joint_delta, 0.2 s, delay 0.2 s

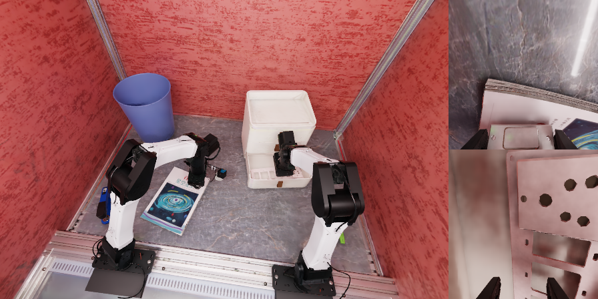R joints 9 111 72 -29 5 88, 427 -251 46, 38 -4 -93, -91 -19 -36, 39. L joints -32 119 87 -60 -1 56, 323 103 42, -1 4 -100, -100 -3 1, 56. Camera -114 -32 821, 62 4 -78, 10 -99 2

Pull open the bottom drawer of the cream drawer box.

R500521494538504498501 L500500500500500500459
